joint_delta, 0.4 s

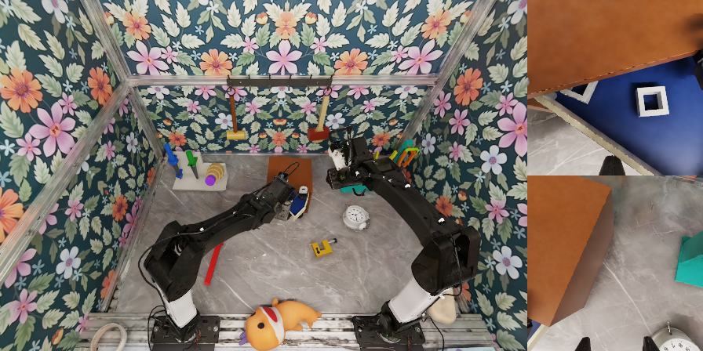R joints 18 97 90 -47 -1 2, 425 -173 213, 55 18 -82, 29 -96 -2, 33. L joints -43 100 75 -26 -14 -18, 364 19 141, 60 -23 -76, -36 -93 -1, 0. Camera -119 66 889, 64 1 -77, 0 -100 -1

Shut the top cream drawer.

R500500500498500500500 L480542471655457500500
